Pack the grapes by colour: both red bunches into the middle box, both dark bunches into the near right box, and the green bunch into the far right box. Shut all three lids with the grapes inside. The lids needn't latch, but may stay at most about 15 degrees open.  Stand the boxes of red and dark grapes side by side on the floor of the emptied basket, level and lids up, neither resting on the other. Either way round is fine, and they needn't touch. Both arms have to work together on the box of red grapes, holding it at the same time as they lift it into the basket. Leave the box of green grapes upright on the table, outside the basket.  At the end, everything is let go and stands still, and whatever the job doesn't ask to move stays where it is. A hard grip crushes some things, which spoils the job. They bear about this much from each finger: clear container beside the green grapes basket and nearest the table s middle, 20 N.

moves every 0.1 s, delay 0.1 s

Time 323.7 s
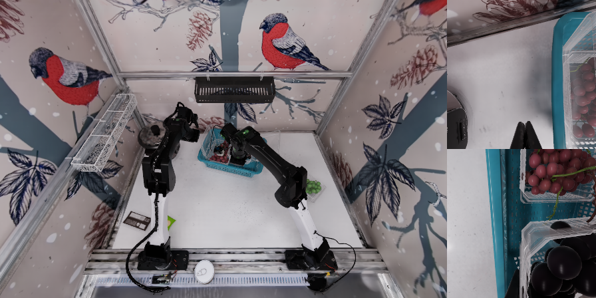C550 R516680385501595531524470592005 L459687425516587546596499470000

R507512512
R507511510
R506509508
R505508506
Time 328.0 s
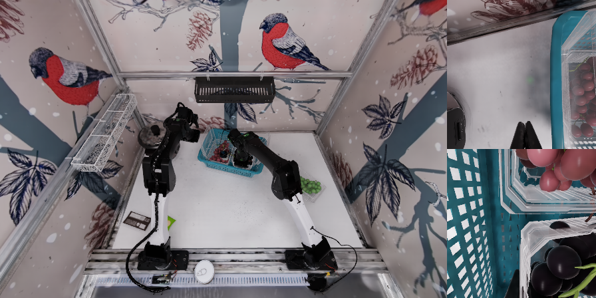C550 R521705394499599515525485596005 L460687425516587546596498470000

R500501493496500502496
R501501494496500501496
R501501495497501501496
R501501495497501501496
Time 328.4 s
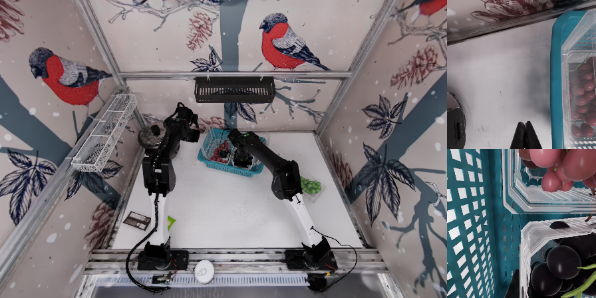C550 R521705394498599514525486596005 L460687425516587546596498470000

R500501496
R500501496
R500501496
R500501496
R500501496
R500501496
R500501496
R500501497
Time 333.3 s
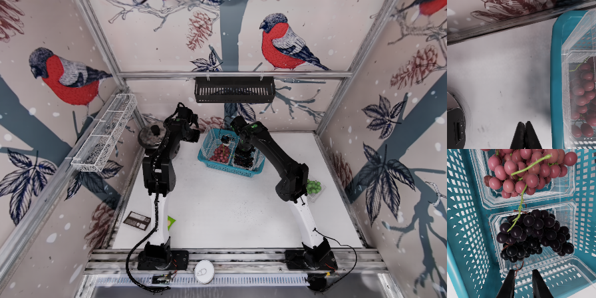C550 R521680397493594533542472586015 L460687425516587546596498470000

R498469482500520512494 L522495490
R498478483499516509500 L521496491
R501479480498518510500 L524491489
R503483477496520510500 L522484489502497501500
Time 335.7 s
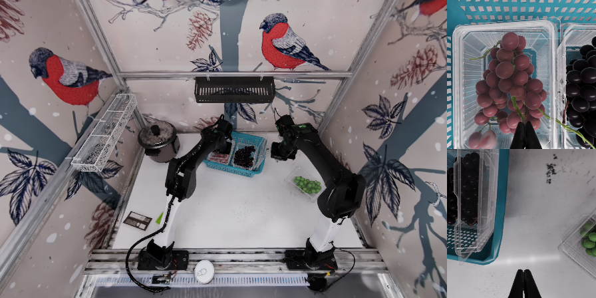C550 R561672382493596526598512482000 L500699411514591539595499470000

R496519527500506503500 L507513500
R496517526500505503500 L506513500
R496518523499504503500 L504513497497499501500
R495519520499504502500 L503511497
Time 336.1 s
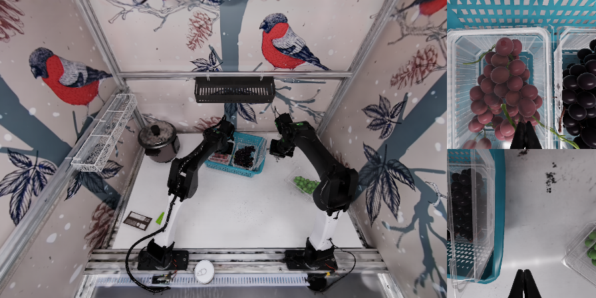C550 R562675388493596527597514478000 L502700412514591540595499470000

R495518518499503502500 L502510497
R494516515499503502500 L502508498
R495514513 L504508498
R495514511 L505509498
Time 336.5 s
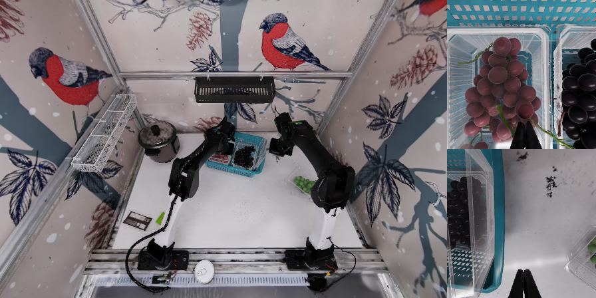C550 R562676391492596527596514476000 L503702412514591539595498470000

R495514510 L506510498
R494514510 L503510497498499502500
R494514509 L501509497497499502500
R495513507 L499509496497499502500
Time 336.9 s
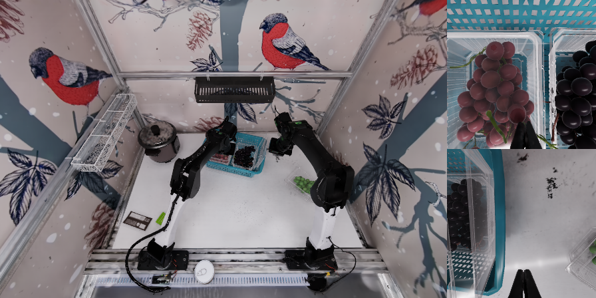C550 R562677392492596527596515475000 L505702413514591539595498470000

R497507504 L498509496497499502500
R498502502 L498509496497499502500
L498509496497499502500
L498509496497499502500
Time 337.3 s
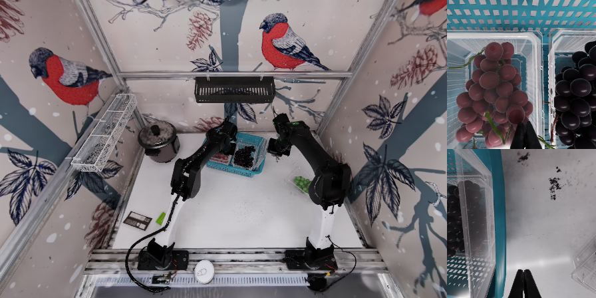C550 R561680393492596526595516474000 L505702413514591539595498470000

L498509496497499502500
L498509496498500502500
L498508496
L498508496
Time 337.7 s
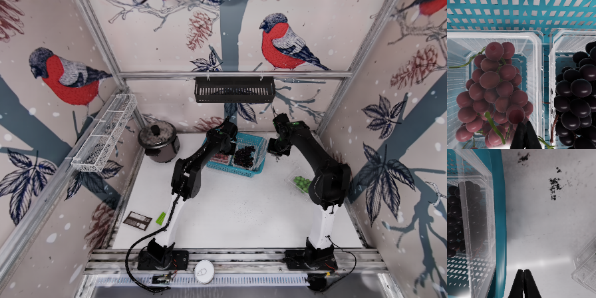C550 R561680393492596526595516474000 L505702413514591539596498471000

L498508496
L498508496
L498508496
L498508496
L497508496
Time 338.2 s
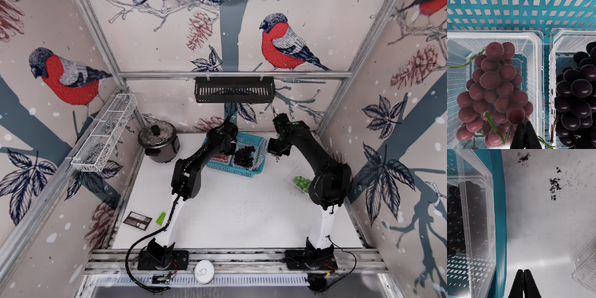C550 R561680393492596526595516474000 L505702413513591540596499471000

L497508496
L497508497
R488499502 L496497497
R476499505501499500500 L495486497499500500500
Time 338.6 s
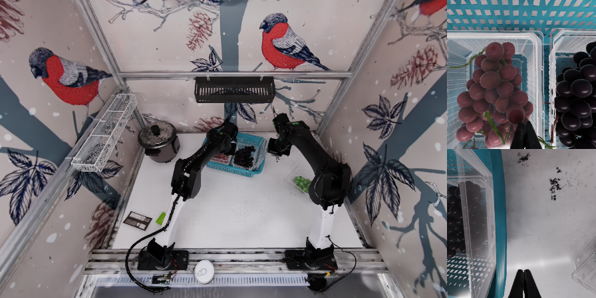C550 R561680394491596526595516474000 L505702413513591540596499471000

R466499507502500500500 L493474498501500500500
R461500505 L490462498
R466501505501501500500 L483450498504500498500
R473502505501502499500 L478440500507500497500
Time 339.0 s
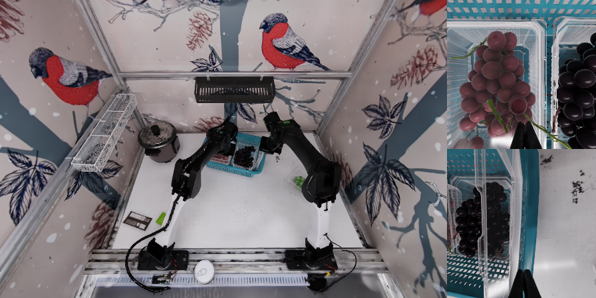C550 R549679397489595529595518477000 L504701410511593536596500471000

R483504502501503499500 L478438503509500496500
R484505503501503499500 L471427504511500494500
R490504502501503499500 L479429507513501493500
R486505505502502499500 L475429505512501493500
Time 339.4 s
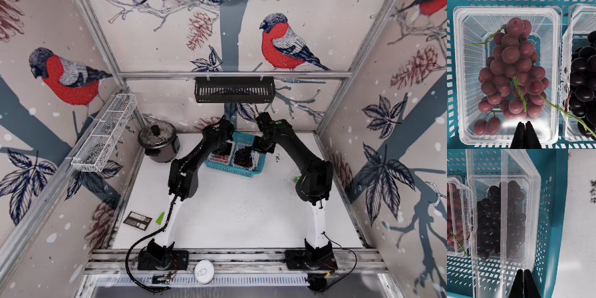C550 R542680398488595529595519476000 L497697408508594532596501472000

R486504505503502499500 L478435505512502494500
R482506508504501499500 L469443502510502495500
R479507508504501500500 L461447500509502496500
R481507509504501500500 L461448500509501495500
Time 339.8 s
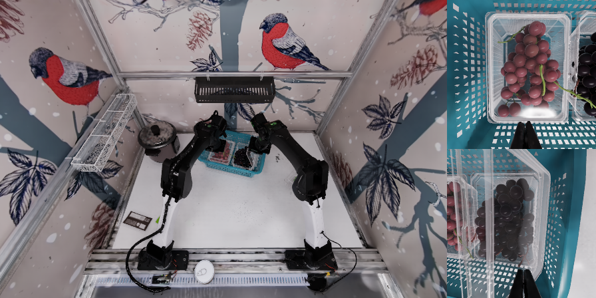C550 R538682399488595530595519476000 L489691407509594532596501472000

R482509509504502500500 L460448502510502495500
R483510509504502500500 L460450501510502495500
R485509509504502499500 L464453500509503496500
R484510510504502499500 L462454500509503496500
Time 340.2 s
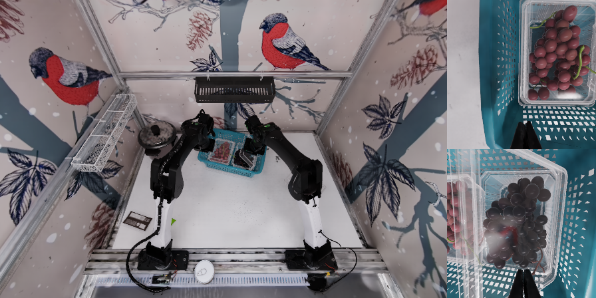C550 R532686400488594532595520476000 L476689405509595529596500473000

R484511510504502499500 L460455499509503497500
R486510509504501500500 L463456498509503497500
R486512508503501500500 L475457501510503497500
R485514509503501499500 L490457503512503497500
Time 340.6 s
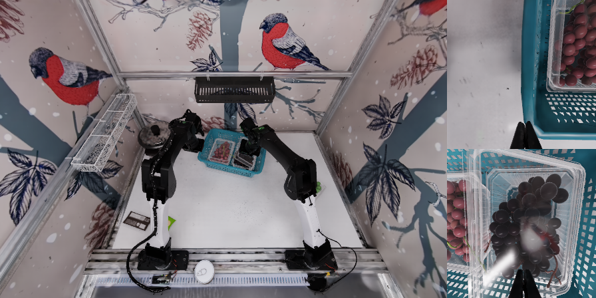C550 R528689402488594533595521476000 L463688403508596526596499474000

R484516509503502499500 L499459504512504497500
R484517509502501499500 L501459505512503496500
R485515508 L501458506513502496500
R487513509 L501457506513502496500
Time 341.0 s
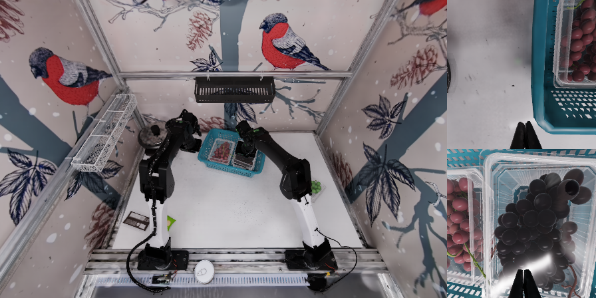C550 R523694404488593533595521477000 L461688403509596525596499472000

R490511506 L501460506512502497500
R491514504 L501469506510501498500
R492516503 L500481506507500498500
R491517503 L500492506504500499500
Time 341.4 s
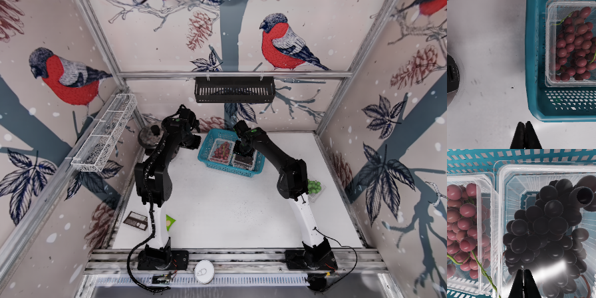C550 R521696407487593535595522476000 L462678403512593534595499470000

R493515501 L499497505
R493514501 L499499503
R494511502 L498500502
R494510503 L498502501
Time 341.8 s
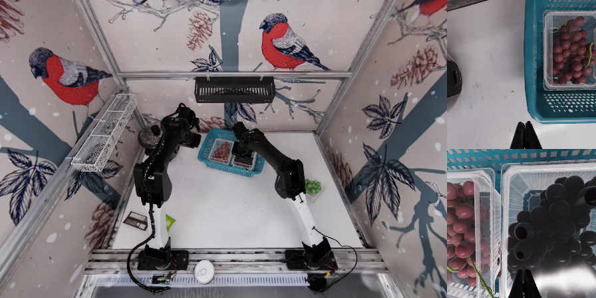C550 R519698407487593535595522476000 L462677404513593536595499470000

R495510502 L498502500
R497510500 L499502500
R499510498 L500502500
R499510497 L500502500
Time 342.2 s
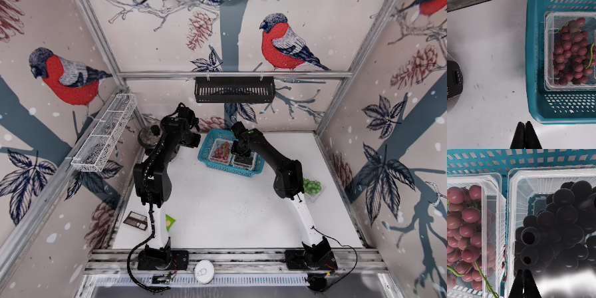C550 R518698409487592536595523477000 L462677404513592536595499470000

R499510497
R500510497
R500510497
R500510497
R500510497
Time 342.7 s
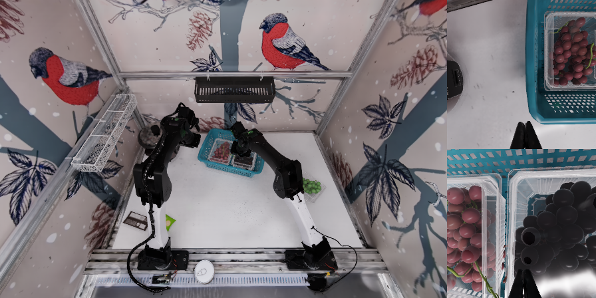C550 R518698409488592537595522476000 L462677404513592536595499470000

R500509497 L500502500
R500509497 L500502500
R500509497 L500502499
R500509497 L500503499
R500509497 L500503499
R500509497 L500503499
R500509497 L500503499
R500509497 L500503499
R500509497 L500503499
R501498497499500500500 L500503499
R502486497 L500503499
R503474496501500500500 L500503499
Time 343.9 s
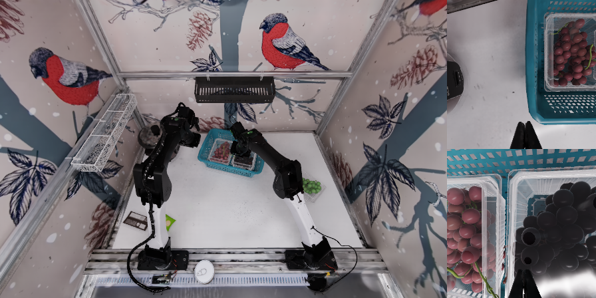C550 R518698409488592537595522476000 L462677405513592536595499470000

R505462494 L500503499
R512447487 L500503499
R519434483504500502500 L500503499
R529427476504500502500 L500503499
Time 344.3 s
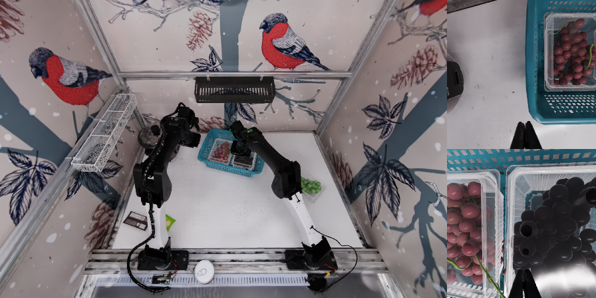C550 R519697406490594533595518476000 L462677405513592536595499470000

R525427482506500504500 L500503499
R516429493510500506500 L500503499
R521431491509500505500 L500502500
R531443482505500503500
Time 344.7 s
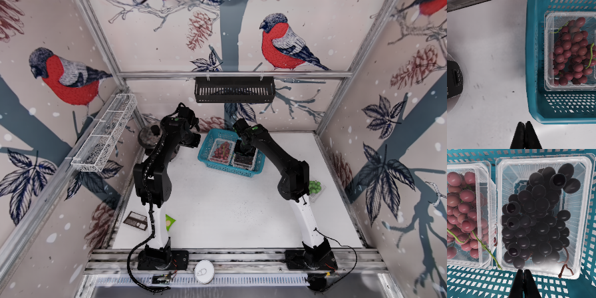C550 R523688400491595531595517475000 L462677404513592536595499470000

R540445476503500503500
R540443477504500503500
R539444478505499504500
R537450477505498504500
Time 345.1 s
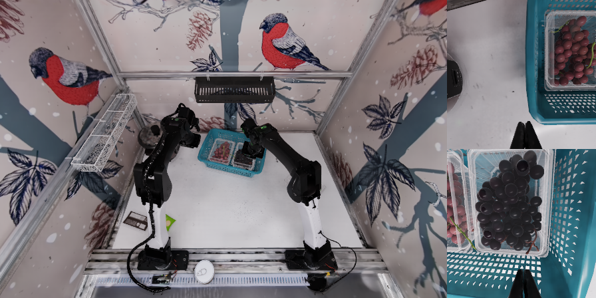C550 R533684392494596526595514473000 L462678404512593536595499470000

R535457476503498503500
R525458485505498503500
R521459488506498503500
R519462487506498503500
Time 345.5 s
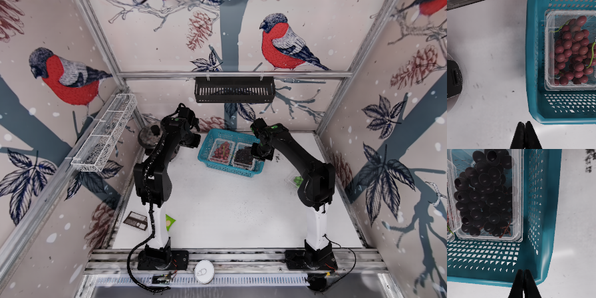C550 R541681386494597522595512472000 L462678404512593535595499470000

R521463485505499503500
R520460488507499504500
R518460491507499504500
R515461492507499504500
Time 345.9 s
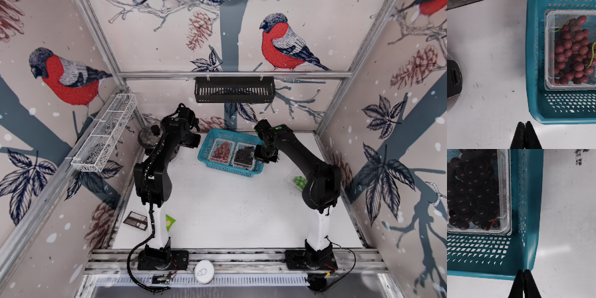C550 R545681382495598519595510472000 L462678404512593535595499470000

R514463493507499503500
R514464491507499503500
R515464491507499503500
R514463492507499503500
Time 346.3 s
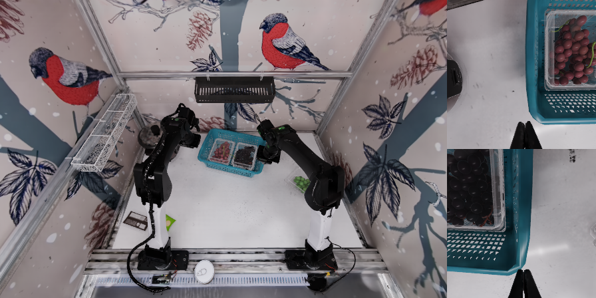C550 R548680381495598518596510472000 L462678404512593535595499470000

R511463495508499504500
R509465496508499504500
R507466497508499504500
R507465498508499503500
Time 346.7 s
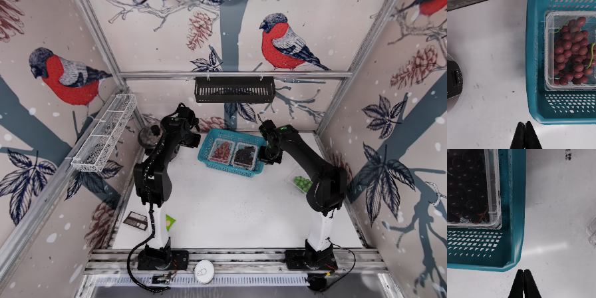C550 R549680380495598517596510472000 L462677404512593536595499470000

R507465498508499503500
R507465498508499503500
R506466499509500504500
R503471500508500503500
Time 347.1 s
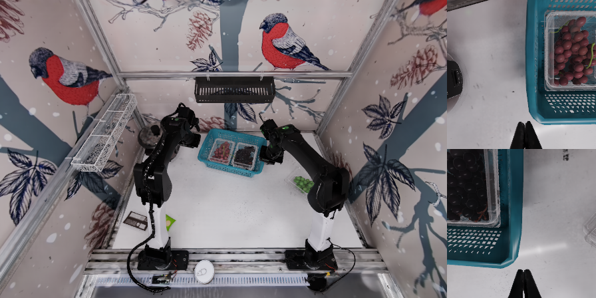C550 R550677379494598519596511473000 L462677404512593536595499470000

R501480501505500502500
R499493502
R499503501
R500506499
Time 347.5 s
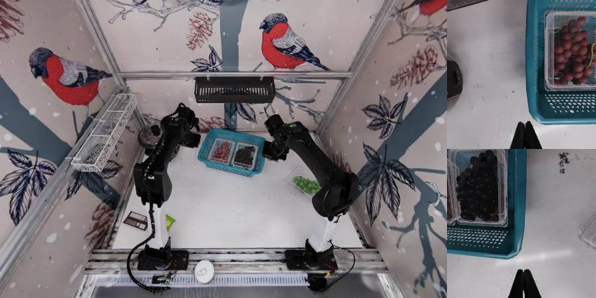C550 R551669379492596526595515474000 L462677404512593536595499470000

R500506500
R499506500
R499506500
R500506500
R500506500
R500505500
R500505500
R500504500
hold
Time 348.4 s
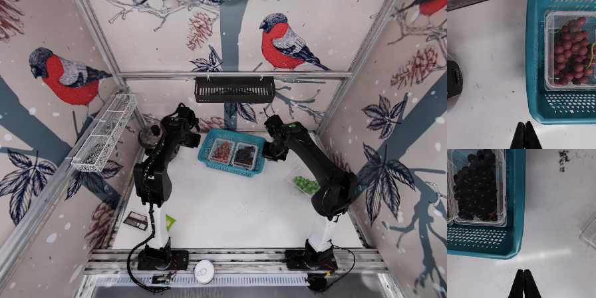C550 R551671379492597524595514474000 L462677404512593536595499470000

hold
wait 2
R499499501501500501540 L500500500500500500540
R499499501501500501540 L500500500500500500540
R499499501501500501540 L500500500500500500540
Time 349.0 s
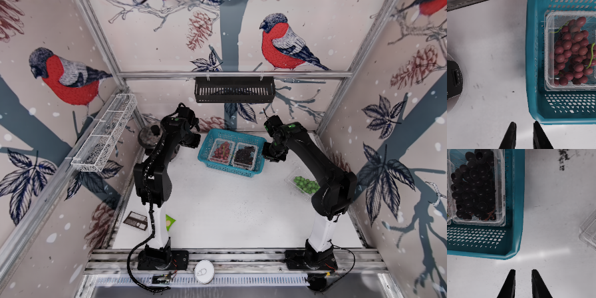C550 R551671379492597524595514474027 L462677404512593536595499470027

R499498502501500501540 L500500500500500500540
R500498501501500500533 L500500500500500500532
R500498501501500500514 L500500500500500500513
R500498501
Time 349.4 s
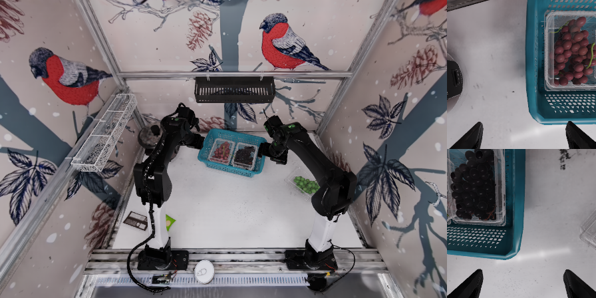C550 R551671379492597523595514474078 L462677404512593536595499470078

R500498501
R500498501
R500498500
R500498500
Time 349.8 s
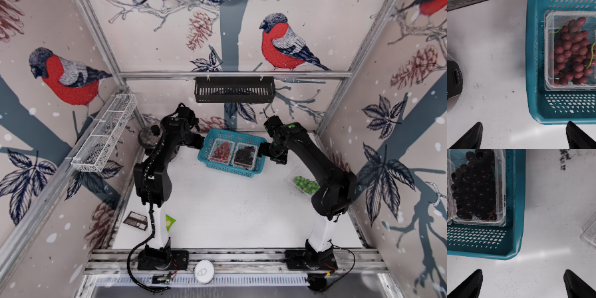C550 R551671379492597524595514474079 L462677404512593536595499470079

R500498500
R500498500
R501498500
R501498501
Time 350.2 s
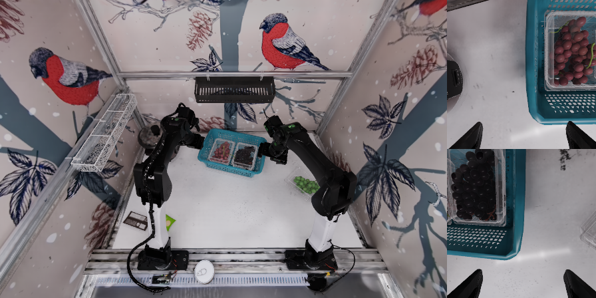C550 R551671379492597524595514474079 L462677404512593536595499470079

hold
hold
hold
R500498500
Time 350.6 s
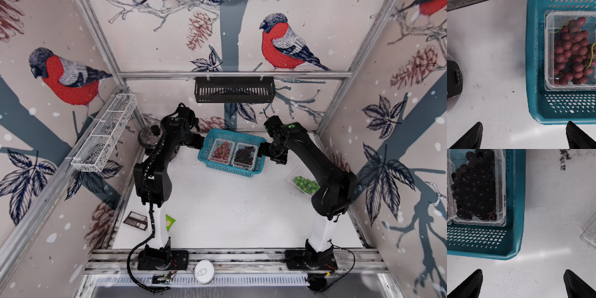C550 R551671379492597524595514474079 L462677404512593536595499470079

hold
hold
hold
hold
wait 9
done
